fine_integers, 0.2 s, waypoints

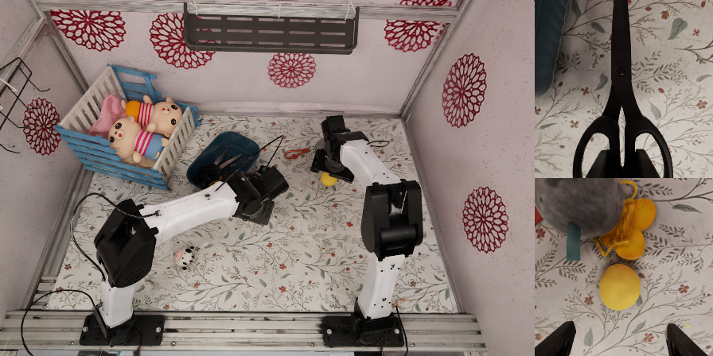R 444 -259 87, 30 -11 -95, -34 -94 0, 79. L 298 -22 98, 34 -6 -94, -31 -95 -5, 20. Camera -107 -39 918, 53 -2 -85, 0 -100 2
44441,-25933,8670,29959,-5265,4920,7893,29819,-2224,9835,30446,-4968,5427,1969

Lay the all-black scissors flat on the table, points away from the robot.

44456,-25951,8662,29961,-5246,4933,7880,27021,-3454,10374,30794,-3484,6022,0
